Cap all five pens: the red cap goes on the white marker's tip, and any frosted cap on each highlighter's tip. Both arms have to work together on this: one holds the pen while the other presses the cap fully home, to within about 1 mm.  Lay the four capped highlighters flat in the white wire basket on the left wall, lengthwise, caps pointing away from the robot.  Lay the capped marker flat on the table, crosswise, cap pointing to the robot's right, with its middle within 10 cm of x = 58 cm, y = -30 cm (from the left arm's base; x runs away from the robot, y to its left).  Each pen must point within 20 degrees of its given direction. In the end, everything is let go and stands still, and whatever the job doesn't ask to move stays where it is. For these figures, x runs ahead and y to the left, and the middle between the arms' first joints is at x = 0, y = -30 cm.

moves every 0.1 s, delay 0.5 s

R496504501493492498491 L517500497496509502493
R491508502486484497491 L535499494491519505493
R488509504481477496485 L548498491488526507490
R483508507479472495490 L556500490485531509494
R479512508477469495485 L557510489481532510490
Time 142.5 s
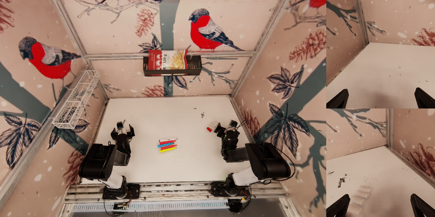C550 R605696371534524591593507463093 L428693369467518593594505533092

R476517504475468495490 L558514489479533511493
R476518501474467495485 L559509491481533511489
R476515500475467495490 L560506490482534511493
R477515499475467495485 L559505488482534511490
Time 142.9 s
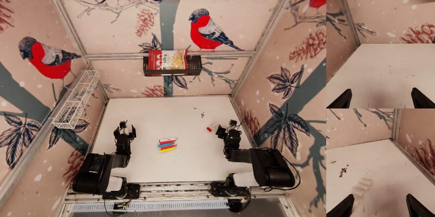C550 R605698372522536591597500477075 L438689367485521596599510514080

R477519497474468495490 L558503486483534510493
R478521493473468496486 L557501485484534510489
R479520491473468496490 L557501484484534510493
R481518490473468496485 L556504483483533510490
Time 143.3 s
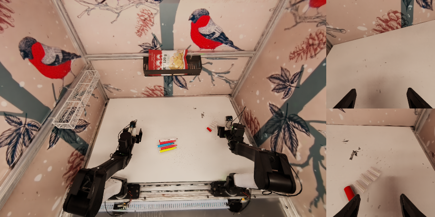C550 R600701374500556583600493505056 L455691364512539591596518479067

R481517488473469497490 L555505482483533510493
R484513486479477499495 L549510482483534509490
R487509483486485500500 L543514483484534509493
R488505482491491502500 L534524484484534509490
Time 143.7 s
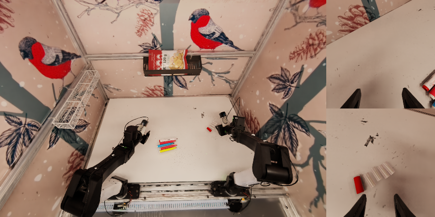C550 R596705376482575564593492536038 L473691362536554576582520447054

R490502488494494502500 L530530484484535508493
R492499493496496503500 L522534485485533507490
R492498496497496503500 L516534487487531505493
R494498498499497502500 L510525488490525503500
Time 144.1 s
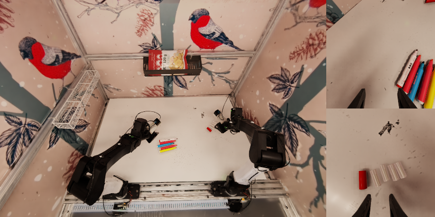C550 R594709376474586544583496556028 L488693360551569551559515421041

R496498500 L508515490493520501500
R498500499 L505504492496513499500
L504498495498508498500
L502496496498505498500
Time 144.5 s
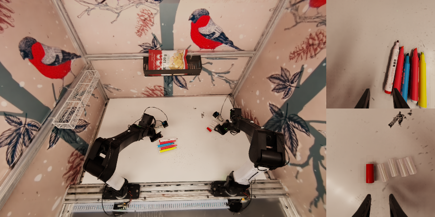C550 R593710373472588539581499559028 L495705358555580523532505405028

L502496497498503498500
L502496498498503498500
L502496498498502498500
L502497499498502498500
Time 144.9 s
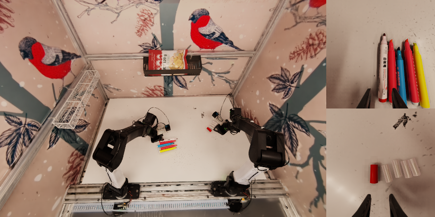C550 R591709373470588538580501561028 L497710356556582511518501402028

L501499498
L501501498
hold
hold
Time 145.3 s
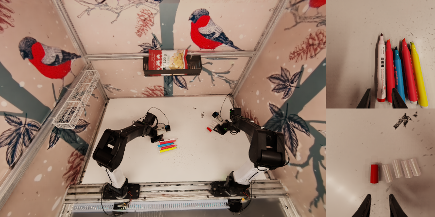C550 R591709373470588538580501561028 L497709356557582510516501401028

hold
hold
R493500506502501500500 L507500505502500500500
R486500511504501500500 L514500509504500499500
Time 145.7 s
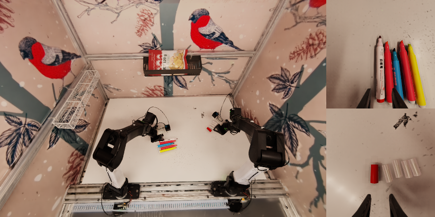C550 R591709373470588538580501561028 L498709355558581508515499401028

R481505515506501500500 L519504513505500498500
R482511515506502499500 L522508515507500497500
R489515511504504499500 L519508513507500498500
R494515506502504499500 L515505512506499498500
R500510503502505499500 L509500510506498499500
R502507501501504499500 L506498509505498499500
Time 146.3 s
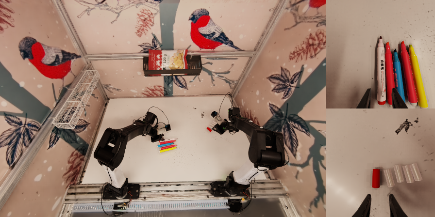C550 R587708376469586541578499563028 L499710357558581508515499401028

R503507498500503498500 L504499507504498500500
R503506497499503498500 L503499505503498500500
R503507496499503498500 L502500504502498501500
R503507496499503499500 L502500504
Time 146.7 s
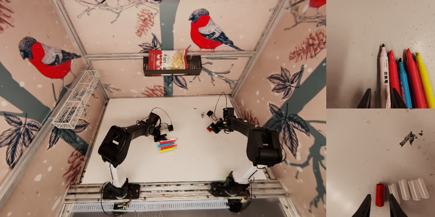C550 R583711379469584545578496562028 L503713359560579510513502401028

R502506496 L501501503
R501502499 L501501502
L500500502
hold
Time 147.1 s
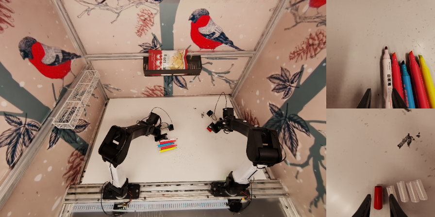C550 R583711380470584546579495561028 L504712359561579511514503401028

hold
hold
hold
R500504498498499500500 L500504498
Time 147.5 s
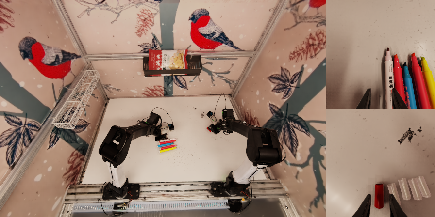C550 R584713379471584546580495559028 L505712360560579513515505401028

R500509496497499500500 L500507497498501501500
R500514495495499500500 L499511496
R500519494494499500500 L499514495496500502500
R500519493494499500500 L498514495496500502500
R500515494495499500500 L498513495496500501500
R500511495496500500500 L498511495497501501500
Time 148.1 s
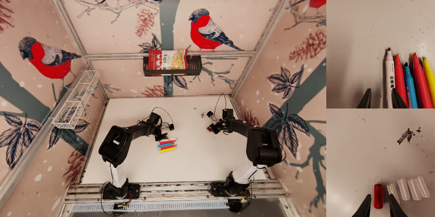C550 R584713379471584546580495559028 L505712361560579513515505401028

R500510496496500500500 L498510495497500501500
R500510496496499500500 L498512494497500502500
R500510496496499500500 L497513493496500502500
R500509496497499500500 L496514493495501502500
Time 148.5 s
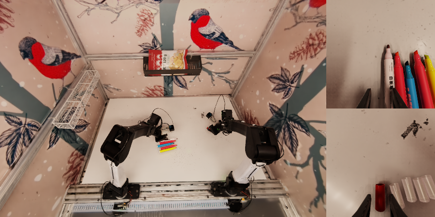C550 R584717378471586542580498559028 L504716360559580511515502401028

R499508496497499500500 L496516492495501503500
R500507497 L495517491495500503500
R500506497 L494518491494500504500
R500506497 L493518490494500504500
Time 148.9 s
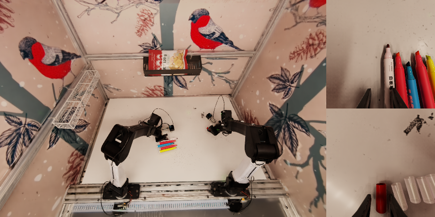C550 R584719377471587540580499559028 L505716360559580512515503401028

R500505497 L493518490494500504500
R500505497 L492518490494500505500
R500504497 L492518490494500505500
R500502498 L492518490494500505500
